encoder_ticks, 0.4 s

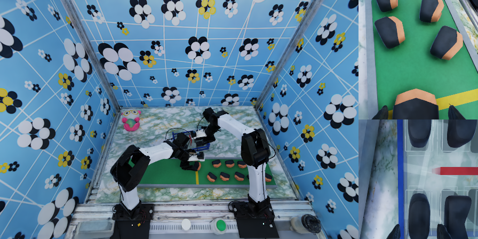R joints 24 123 100 -63 -20 -77, 374 -82 78, -7 34 -94, 98 19 0, 39. L joints -40 103 60 -21 40 53, 222 -29 72, -18 -69 -70, -97 24 2, 65. Camera -112 64 893, 63 0 -77, -1 -100 -1
2321,3443,3191,1327,1825,1171,39,1590,3214,2728,1807,2501,2652,65

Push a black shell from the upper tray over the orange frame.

2321,3452,3166,1360,1835,1178,38,1591,3244,2719,1835,2487,2655,66
